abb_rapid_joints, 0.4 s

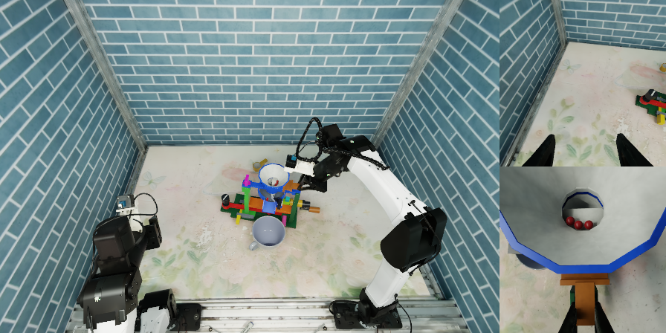R joints 18 102 102 -74 -25 -57, 344 -116 232, 11 48 -87, 98 -20 1, 16. L joints 10 28 54 -57 -1 -1, 186 341 294, 84 17 -52, 20 -98 0, 59. Camera -126 62 903, 64 -1 -77, -1 -100 1
T_ROB_R: MoveAbsJ [18.5,102.4,102.3,-73.5,-24.7,-56.5], vmax, fine, tool0;
T_ROB_R: g_MoveTo 15.9;
T_ROB_L: MoveAbsJ [9.7,28.5,54.3,-56.9,-1.5,-0.9], vmax, fine, tool0;
T_ROB_L: g_MoveTo 59.1;

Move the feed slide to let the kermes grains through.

T_ROB_R: MoveAbsJ [15.7,101.0,100.5,-75.7,-25.8,-60.0], vmax, fine, tool0;
T_ROB_R: g_MoveTo 14.1;
T_ROB_L: g_MoveTo 59.6;
